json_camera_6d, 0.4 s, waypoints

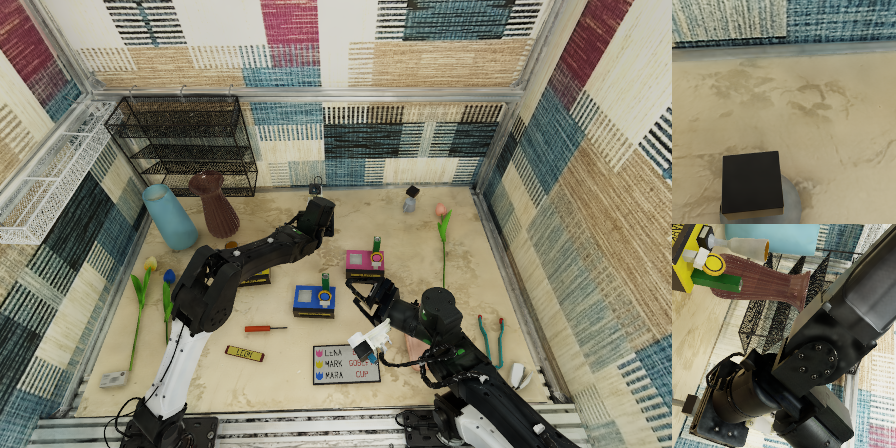R 42 147 729, -84 -33 44, -20 -57 -80, 91. L -53 -25 1021, 4 -33 94, 100 3 -4, 51. Camera 887, -1 -62 -78
{"right": {"position": [0.042, 0.147, 0.729], "rotation": [-0.513, 0.752, -0.413, -0.195, -0.571, -0.797], "gripper": 0.091}, "left": {"position": [-0.053, -0.025, 1.021], "rotation": [0.011, -0.942, -0.335, 0.999, 0.025, -0.038], "gripper": 0.051}}

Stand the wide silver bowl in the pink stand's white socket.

{"right": {"position": [0.042, 0.146, 0.729], "rotation": [-0.513, 0.754, -0.411, -0.193, -0.568, -0.800], "gripper": 0.092}, "left": {"position": [-0.064, -0.017, 1.031], "rotation": [-0.054, -0.926, -0.374, 0.997, -0.073, 0.038], "gripper": 0.051}}
